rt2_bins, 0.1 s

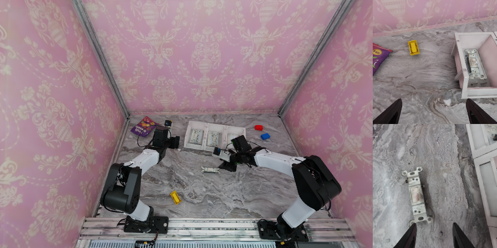R 299 -57 68, 19 55 -81, 97 -26 5, 44. L 418 228 140, 80 -14 -59, -18 -98 0, 80. Camera -134 88 897, 65 5 -76, 5 -100 -3

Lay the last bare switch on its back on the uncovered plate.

0 127 129 127 128 128 131 135 128 128 128 128 128 128 35
